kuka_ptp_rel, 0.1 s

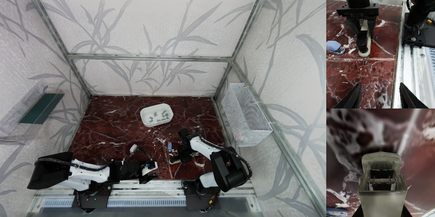R joints 21 81 36 -46 -10 98, 168 -207 20, -7 16 -99, -97 -22 3, 36. L joints -77 79 19 29 -2 0, 75 -38 80, 20 -83 -51, -97 -24 0, 57. Camera -130 -64 901, 63 -2 -78, -1 -100 3

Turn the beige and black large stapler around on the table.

R: PTP_REL {A1 0.12, A2 0.00, A3 0.01, A4 0.04, A5 0.00, A6 0.12}
R: GRIP(29.0)
L: GRIP(56.0)
